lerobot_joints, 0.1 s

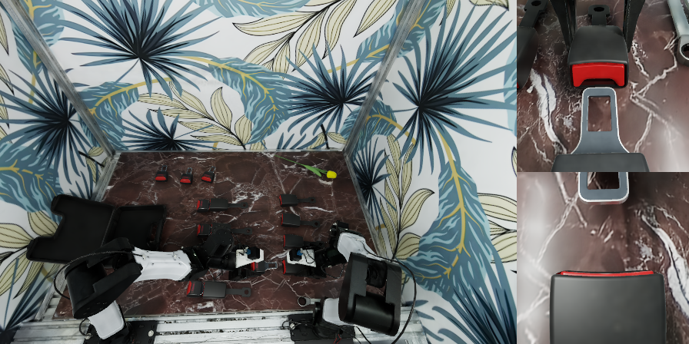R joints -18 82 34 -55 -39 -112, 173 -250 36, 1 64 -77, 100 -2 0, 49. L joints -57 104 44 25 28 20, 173 -108 64, -2 -86 -51, -100 2 0, 53. Camera -74 -72 894, 61 -6 -79, -4 -100 4
{"right_j1.pos": -18.3, "right_j2.pos": 82.1, "right_j3.pos": 34.2, "right_j4.pos": -54.6, "right_j5.pos": -38.7, "right_j6.pos": -112.2, "right_grip.pos": 53, "left_j1.pos": -56.7, "left_j2.pos": 103.9, "left_j3.pos": 43.9, "left_j4.pos": 24.7, "left_j5.pos": 27.9, "left_j6.pos": 20.1, "left_grip.pos": 57}

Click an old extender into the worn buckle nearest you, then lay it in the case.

{"right_j1.pos": -16.7, "right_j2.pos": 82.5, "right_j3.pos": 32.7, "right_j4.pos": -51.3, "right_j5.pos": -38.7, "right_j6.pos": -110.2, "right_grip.pos": 7, "left_j1.pos": -57.7, "left_j2.pos": 96.9, "left_j3.pos": 40.4, "left_j4.pos": 21.8, "left_j5.pos": 21.1, "left_j6.pos": 13.7, "left_grip.pos": 13}
